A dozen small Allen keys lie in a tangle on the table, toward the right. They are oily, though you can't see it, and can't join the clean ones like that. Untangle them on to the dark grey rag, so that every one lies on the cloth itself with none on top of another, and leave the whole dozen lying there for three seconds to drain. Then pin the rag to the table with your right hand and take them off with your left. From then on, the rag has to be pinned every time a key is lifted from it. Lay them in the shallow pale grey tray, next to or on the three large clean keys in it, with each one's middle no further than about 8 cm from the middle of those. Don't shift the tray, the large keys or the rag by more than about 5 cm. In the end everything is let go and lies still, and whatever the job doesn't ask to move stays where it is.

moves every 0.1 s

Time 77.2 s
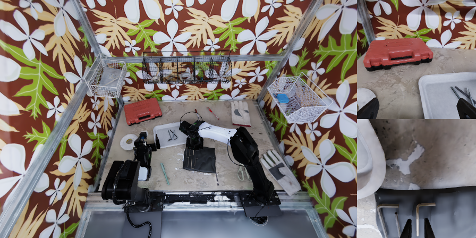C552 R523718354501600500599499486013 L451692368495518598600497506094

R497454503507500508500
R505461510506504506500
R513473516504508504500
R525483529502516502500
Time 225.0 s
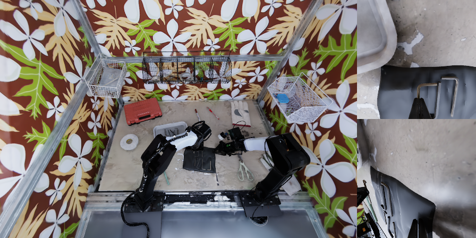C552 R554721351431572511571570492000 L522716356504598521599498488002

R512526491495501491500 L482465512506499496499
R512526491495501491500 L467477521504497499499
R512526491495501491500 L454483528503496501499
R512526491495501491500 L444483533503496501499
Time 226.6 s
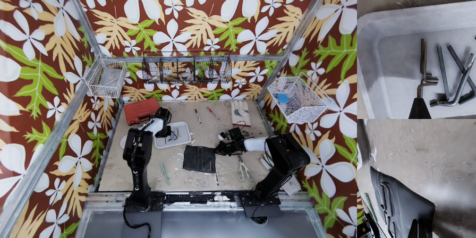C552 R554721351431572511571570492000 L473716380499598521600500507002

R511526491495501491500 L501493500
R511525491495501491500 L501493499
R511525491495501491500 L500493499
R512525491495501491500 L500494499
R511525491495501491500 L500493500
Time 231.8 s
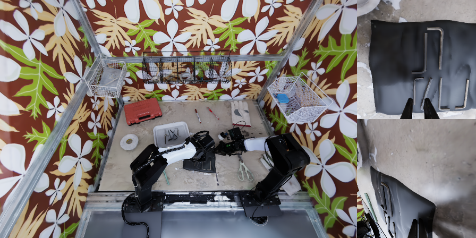C552 R554721351431572511571570493000 L524711339509597524599494485015

R510522493495501491500 L496501498
R510522493495501491500 L497501498
R510522494495501491500
R510522493495501491500
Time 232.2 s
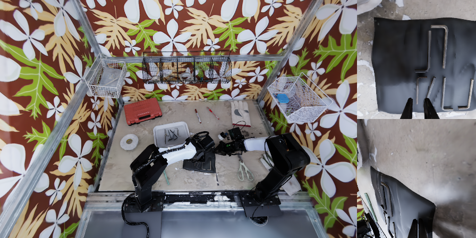C552 R554721351431572511571570493000 L523711338507597524599496486015

R510522493495501491500
R510521494495501491500
R510521494495501491500 L501508499498500501500
R510521494495501491500 L500516498497500502500
R510521494495501491500 L500521497496500503500
R510521494495501491500 L501520497496499503500
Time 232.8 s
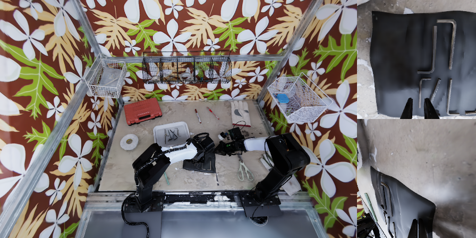C552 R554721351431572511571570492000 L521715337504598521599500486015

R510521494495501491500 L502516498497499502500
R510521494495501491500 L504512499
R510521494495501491500 L505510500498500500500
R510521494495501491500 L504510500
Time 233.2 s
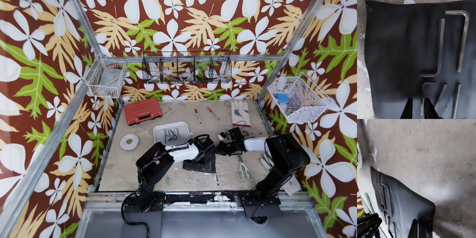C552 R554721351431572511571570492000 L521719337501598519599502486015

R510521494495501491500 L504511500498500500500
R510521494495501491500 L504511500498500500500
R510521494495501491500 L504510500
R510521494495501491500 L504507500
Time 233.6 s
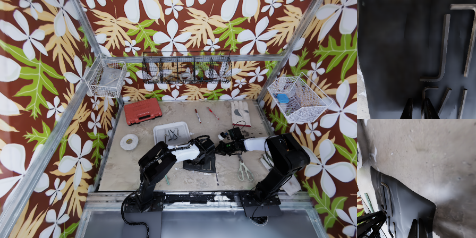C552 R554721351431572511571570492000 L521721337499598518599503486015

R510521494495501491500 L504504500
R510521494495501491500 L504504500
R510521494495501491500 L504504500
R510521494495501491500 L504503500
R509521493495501491500 L504503500
R509521493495501491500 L504502500
R510521494495501491500 L503502501
R510521494495501491500 L503502501
R510521494495501491500 L503502501499501499485
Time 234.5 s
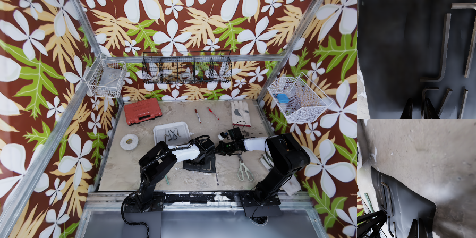C552 R554721351431572511571570492000 L521722337500598518599503487010

R510521494495501491500 L503502501499501499485
R510521494495501491500 L502503500499500500495
R510521494495501491500 L500502500
R510521494495501491500 L500502500
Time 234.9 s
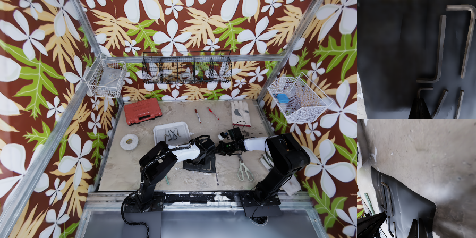C552 R554721351431572511571570492000 L522722337500598518599502486002

R510521494495501491500
R510521494495501491500
R510521494495501491500
R510521494495501491500
R510522494495501491500
R510521494495501491500
R510521494495501491500
R510521494495501491500
R510522493495501491500
R510522493495501491500 L500496500500500499499
R510522494495501491500 L500490500501500498499
R510521494495501491500 L501478502503500496499
R510521494495501491500 L501466504505500494499
R510521494495501491500 L499457515507499492499
R510522494495501491500 L496450527508498492499
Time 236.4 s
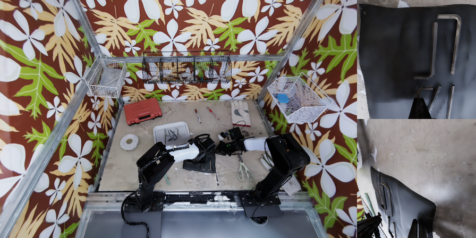C552 R554721351431572511571570492000 L523717338504598520599499487002

R510522494495501491500 L490457542507496494499
R510522494495501491500 L485467554506495496499
R510522493495501491500 L477477560504495499499
R510522493495501491500 L473487562502496501499
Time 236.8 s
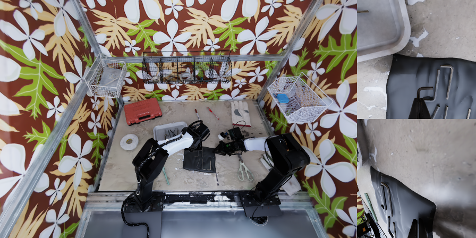C552 R554721351431572511571570492000 L518709356507596526600494496002

R510522493495501491500 L467494562500497503499
R510522494495501491500 L462494561500497503499
R510522494495501491500 L460494557500498502499
R510522494495501491500 L460496552500499502499
